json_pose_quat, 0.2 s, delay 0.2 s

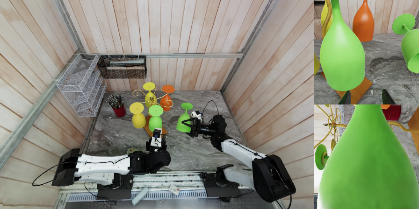R 247 -94 223, 25 97 -7, 2 -8 -100, 81. L 186 46 235, 94 -24 -25, -24 -97 4, 37. Camera -124 66 882, 63 -1 -78, -2 -100 0
{"right": {"position": [0.247, -0.094, 0.223], "rotation": [0.673, -0.729, 0.076, -0.099], "gripper": 0.081}, "left": {"position": [0.186, 0.046, 0.235], "rotation": [0.090, 0.786, -0.082, 0.607], "gripper": 0.037}}

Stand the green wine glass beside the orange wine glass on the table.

{"right": {"position": [0.249, -0.080, 0.243], "rotation": [0.669, -0.726, 0.151, -0.049], "gripper": 0.071}, "left": {"position": [0.195, 0.003, 0.265], "rotation": [0.113, 0.755, -0.088, 0.640], "gripper": 0.036}}
